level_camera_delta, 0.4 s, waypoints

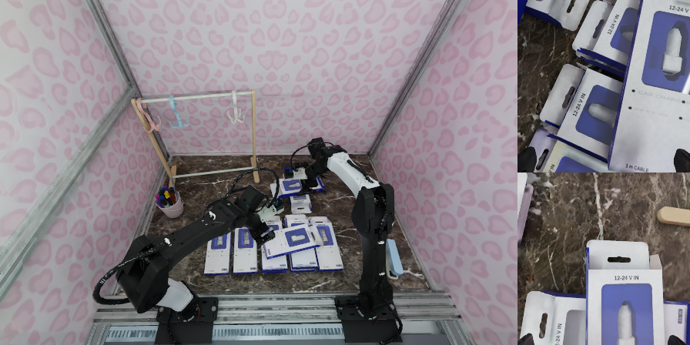R 167 753 567, -48 87 10, -18 -21 96, 97. L 25 739 363, 49 84 23, 44 -1 -90, 98. Camera 876, 0 77 64, 100 0 0

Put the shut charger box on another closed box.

R534518539501499499501 L582511467504522503501
